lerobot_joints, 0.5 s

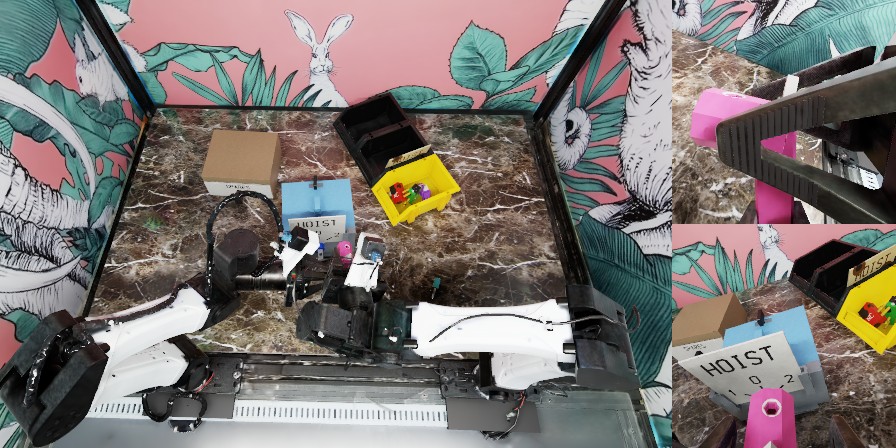R joints 84 83 57 -30 66 73, 189 -10 207, 93 11 -34, 0 -95 -31, 49. L joints -37 66 19 30 45 -7, 165 22 166, 8 -98 -21, -93 -14 33, 18. Camera -97 6 875, 47 1 -88, 2 -100 0
{"right_j1.pos": 84.1, "right_j2.pos": 83.3, "right_j3.pos": 56.7, "right_j4.pos": -29.8, "right_j5.pos": 66.0, "right_j6.pos": 73.3, "right_grip.pos": 53, "left_j1.pos": -37.3, "left_j2.pos": 65.7, "left_j3.pos": 18.5, "left_j4.pos": 30.0, "left_j5.pos": 45.3, "left_j6.pos": -6.6, "left_grip.pos": 19}

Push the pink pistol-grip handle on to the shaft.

{"right_j1.pos": 84.0, "right_j2.pos": 81.9, "right_j3.pos": 55.1, "right_j4.pos": -26.2, "right_j5.pos": 63.3, "right_j6.pos": 71.4, "right_grip.pos": 49, "left_j1.pos": -37.3, "left_j2.pos": 65.7, "left_j3.pos": 18.5, "left_j4.pos": 30.0, "left_j5.pos": 45.3, "left_j6.pos": -6.6, "left_grip.pos": 0}
